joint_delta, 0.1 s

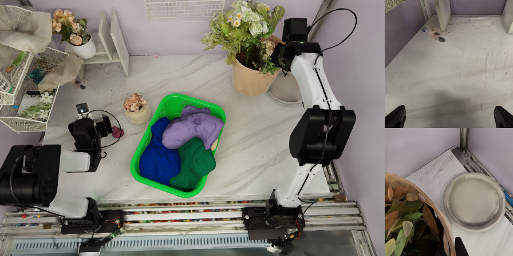R joints -5 109 103 -44 14 25, 507 -377 225, 60 -29 -75, -53 -84 -10, 8. L joints -1 90 18 49 -20 0, 365 354 78, 86 32 -39, 30 -95 -12, 91. Camera -99 -29 859, 47 -1 -88, -2 -100 0

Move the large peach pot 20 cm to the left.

R499498479519498499492
